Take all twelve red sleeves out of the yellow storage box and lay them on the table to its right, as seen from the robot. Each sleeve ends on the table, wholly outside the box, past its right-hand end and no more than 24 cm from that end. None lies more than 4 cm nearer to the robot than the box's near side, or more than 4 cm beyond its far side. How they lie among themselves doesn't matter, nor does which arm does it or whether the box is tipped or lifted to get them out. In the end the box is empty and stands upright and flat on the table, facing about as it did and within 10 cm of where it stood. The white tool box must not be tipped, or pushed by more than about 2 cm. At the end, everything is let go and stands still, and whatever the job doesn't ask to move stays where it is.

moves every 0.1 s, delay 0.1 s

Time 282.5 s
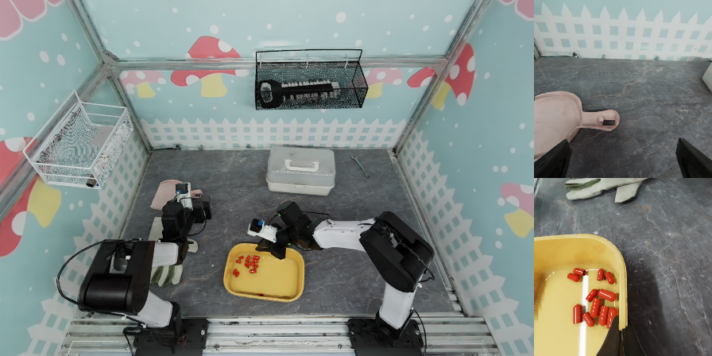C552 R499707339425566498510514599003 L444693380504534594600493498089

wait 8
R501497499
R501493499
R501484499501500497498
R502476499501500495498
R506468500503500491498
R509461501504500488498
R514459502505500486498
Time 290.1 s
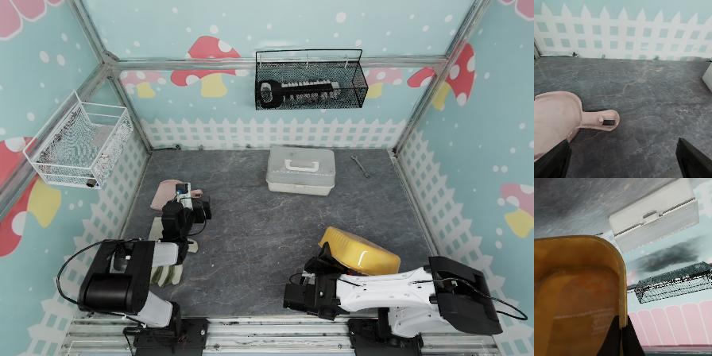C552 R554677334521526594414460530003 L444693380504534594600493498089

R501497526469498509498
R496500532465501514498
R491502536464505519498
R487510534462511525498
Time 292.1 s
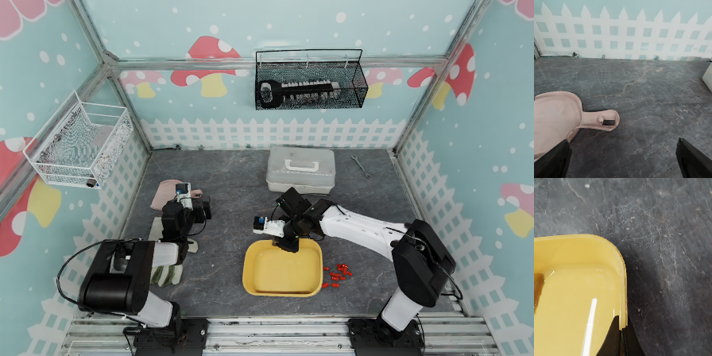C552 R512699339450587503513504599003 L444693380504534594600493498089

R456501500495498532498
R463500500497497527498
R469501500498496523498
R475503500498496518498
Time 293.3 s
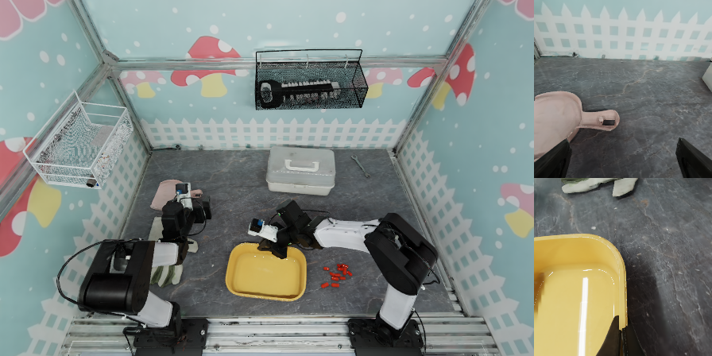C552 R501707339428569500512512599003 L444693380504534594600493498089

R493504497499498505498
R494503497499498505498
R496502497499498503498
R498501498
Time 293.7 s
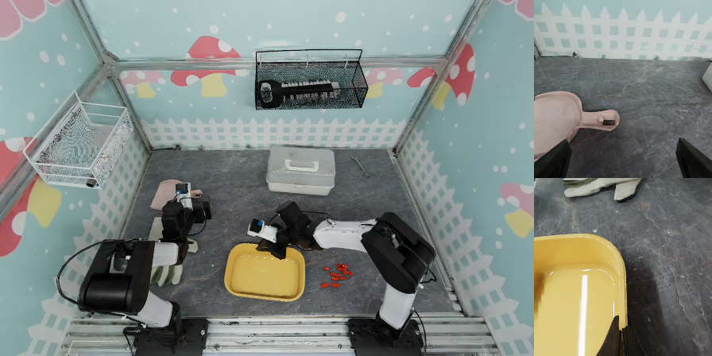C552 R500707339426567499510513599003 L444693380504534594600493498089

R499500498
R499500498
R499500498500499501520
R499500498499499501520
R499500499500499501515
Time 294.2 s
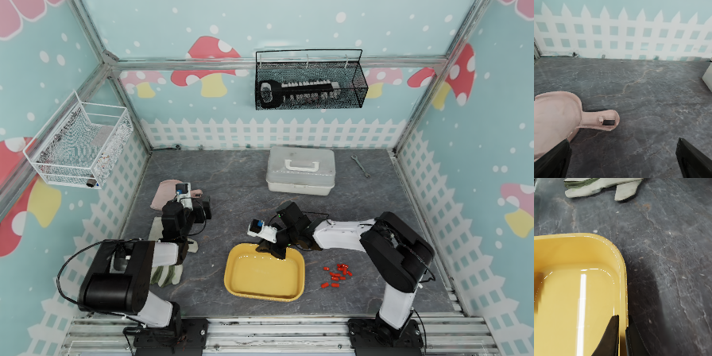C552 R500708339425567499510513599022 L444693380504534594600493498089

R499497499
R499497499
R499498499
R502492499500499501518
R505486499500499501518
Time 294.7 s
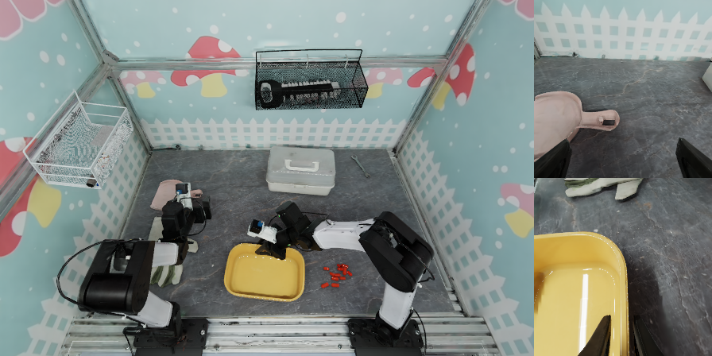C552 R500708339425567498510514599027 L444693380504534594600493498089

R510473499500500501509
R516460501
R527448506
R535444509503500502500
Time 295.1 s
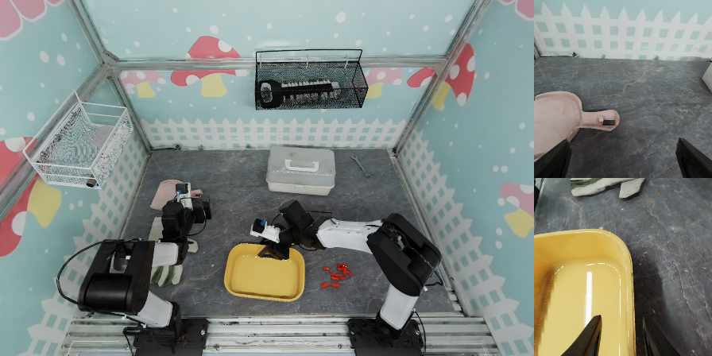C552 R504702338426567497510516598040 L444693380504534594600493498089

R540452512
R540460513
R532473508501497501500
R524481505501497501500
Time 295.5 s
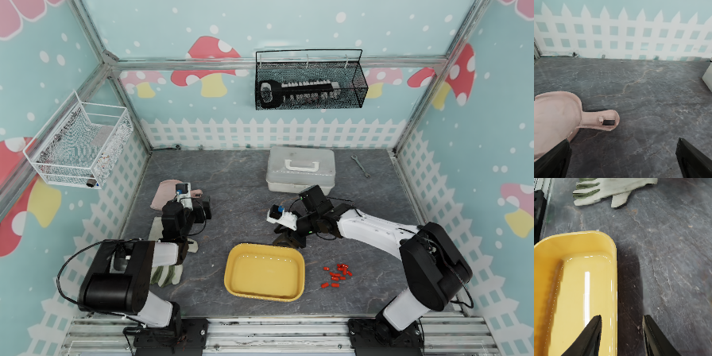C552 R516693343425567499512515598040 L444693380504534594600493498089

R512484500502496501500
R504483500503497502500
R499481501504498503500
R498481503504499503500
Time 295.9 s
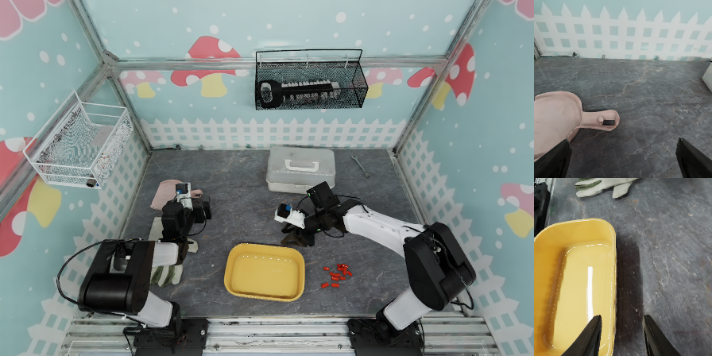C552 R520693343427568496510517598040 L444693380504534594600493498089

R498480504504499503500
R498480504504499503500
R498482504504500503500
R500489503502500502500
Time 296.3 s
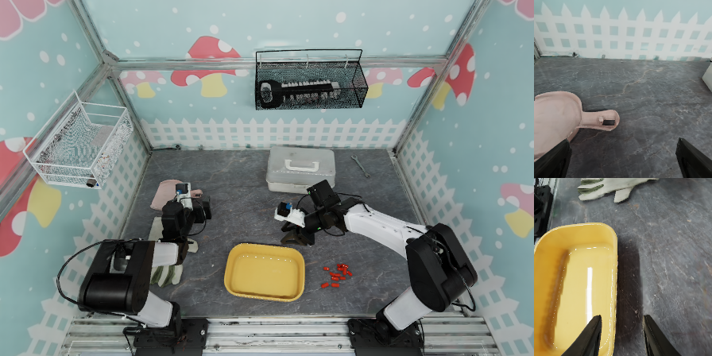C552 R520690343426567497509515598040 L444693380504534594600493498089

R501497501
hold
hold
hold
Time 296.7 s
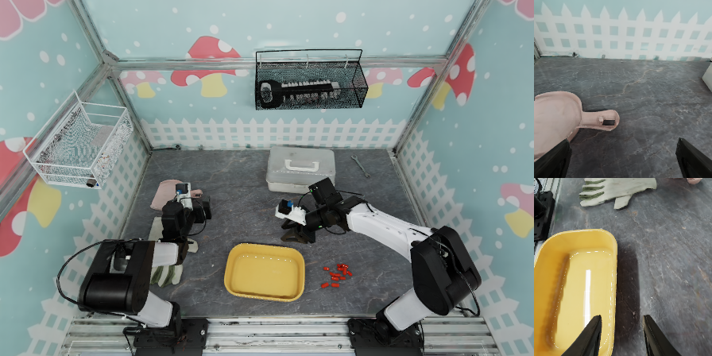C552 R520688343425566497509514599040 L444693380504534594600493498089

hold
hold
hold
hold
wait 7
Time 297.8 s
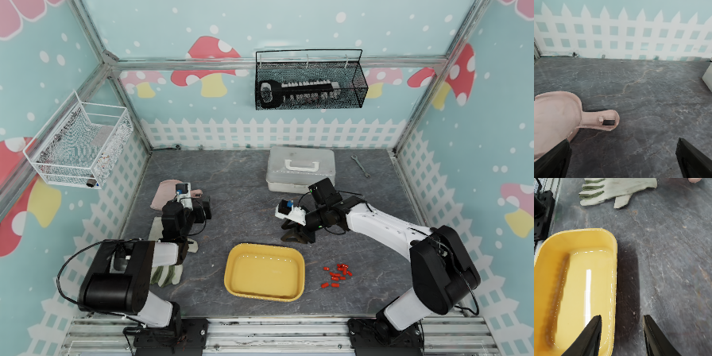C552 R520688343425566497509514599040 L444693380504534594600493498089

hold
hold
hold
hold
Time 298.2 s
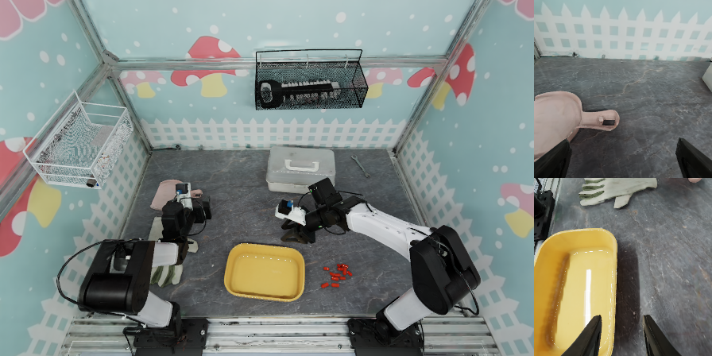C552 R520688343425566497509514599040 L444693380504534594600493498089

hold
hold
hold
hold
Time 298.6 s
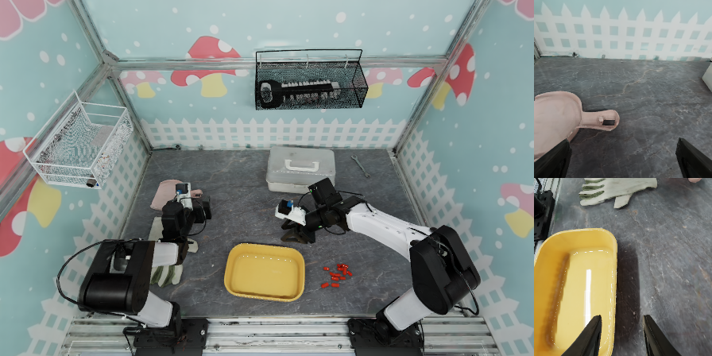C552 R520688343425566497509514599040 L444693380504534594600493498089

hold
hold
hold
hold
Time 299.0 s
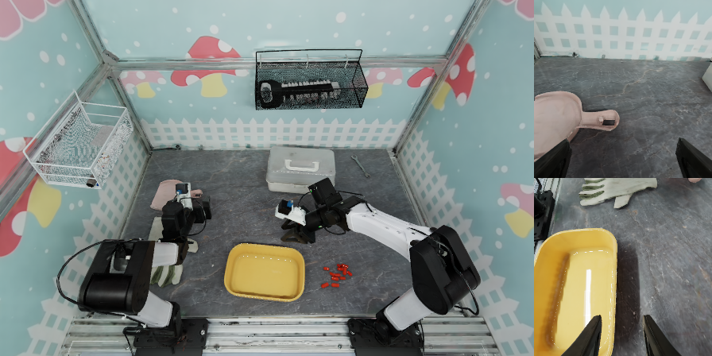C552 R520688343425566497509514599040 L444693380504534594600493498089

done
